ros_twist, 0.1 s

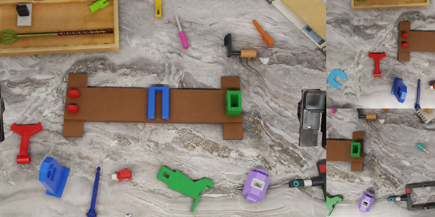R 196 -248 326, 52 -1 -86, 0 -100 1, 94. L 194 243 328, 53 1 -85, 2 -100 0, 93. Camera -4 -6 834, 36 -2 -93, 1 -100 3

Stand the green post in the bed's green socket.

right_twist: {linear: {x: 0.003, y: -0.023, z: -0.023}, angular: {x: 0.03, y: 0.00, z: -0.05}}
right_gripper: {position: 0.094}
left_twist: {linear: {x: 0.012, y: -0.025, z: -0.025}, angular: {x: -0.04, y: 0.01, z: -0.21}}
left_gripper: {position: 0.090}
